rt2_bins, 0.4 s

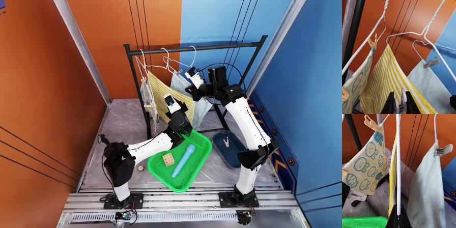R 433 -36 401, 60 66 -46, 77 -63 9, 3. L 384 51 385, 93 35 13, 28 -87 40, 16. Camera -129 54 877, 64 -1 -77, -1 -100 0

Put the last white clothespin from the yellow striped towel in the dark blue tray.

0 128 128 128 128 128 128 255 110 94 107 127 131 95 254
